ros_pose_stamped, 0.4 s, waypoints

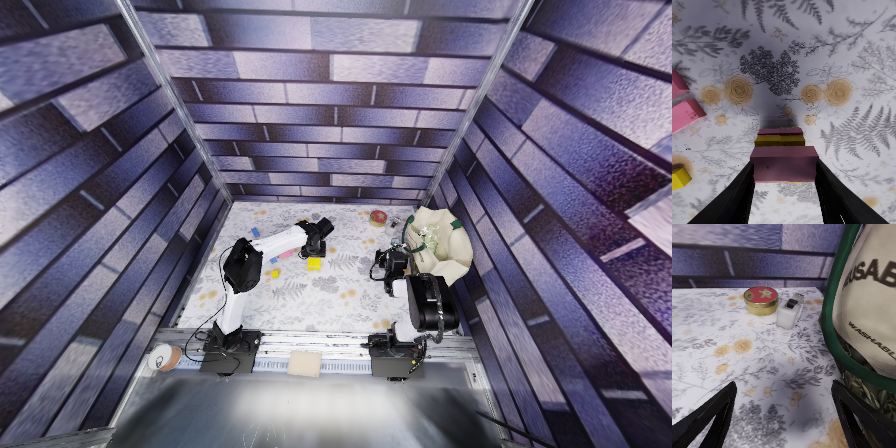R 369 -327 79, 89 -17 -43, -16 -98 7, 94. L 351 25 72, 21 0 -98, 1 -100 0, 57. Camera -126 -69 894, 63 0 -78, 2 -100 2
right_pose: {position: {x: 0.3693, y: -0.3275, z: 0.0792}, orientation: {x: 0.844, y: -0.049, z: 0.529, w: 0.072}}
right_gripper: {position: 0.0936}
left_pose: {position: {x: 0.3507, y: 0.0249, z: 0.0723}, orientation: {x: 0.994, y: 0.007, z: 0.108, w: 0.000}}
left_gripper: {position: 0.0574}

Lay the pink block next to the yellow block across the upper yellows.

right_pose: {position: {x: 0.3694, y: -0.3275, z: 0.0793}, orientation: {x: 0.844, y: -0.050, z: 0.529, w: 0.072}}
left_pose: {position: {x: 0.3505, y: 0.0271, z: 0.0664}, orientation: {x: 0.995, y: 0.006, z: 0.097, w: -0.007}}
left_gripper: {position: 0.0168}
